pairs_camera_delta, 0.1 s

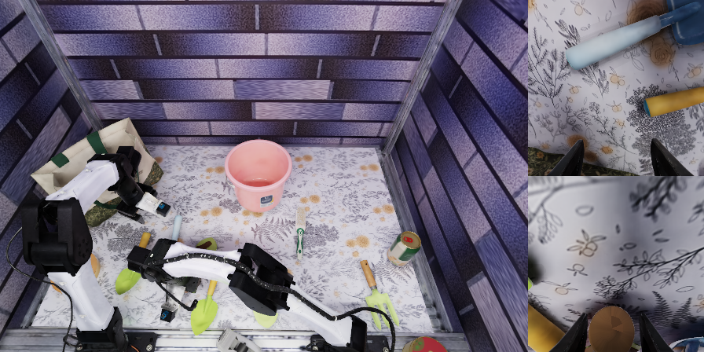R -217 307 872, 8 44 89, -96 -21 19, 46. L -374 117 937, 9 60 79, -38 76 -53, 60. Camera 881, 0 -64 -77

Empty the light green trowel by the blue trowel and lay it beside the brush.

R: position x=+2 y=-4 z=-2 rotation rx=-0.4 ry=-0.1 rz=+0.1 grip=-46 | L: position x=+0 y=+0 z=+0 rotation rx=-0.1 ry=+0.0 rz=+0.0 grip=+1
